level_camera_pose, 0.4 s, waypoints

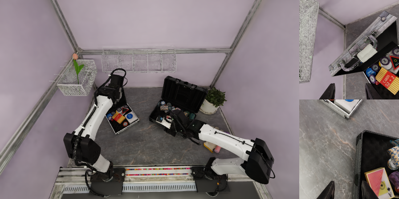R 98 724 368, -49 76 43, 39 -25 89, 38. L -256 582 526, -46 63 63, 81 58 2, 44. Camera 879, 0 78 63, 100 0 0
R524681342451576543539475589038 L436645381454563563581558502044

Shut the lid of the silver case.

R530680339452577541536475590039 L435652380453558566536581454049
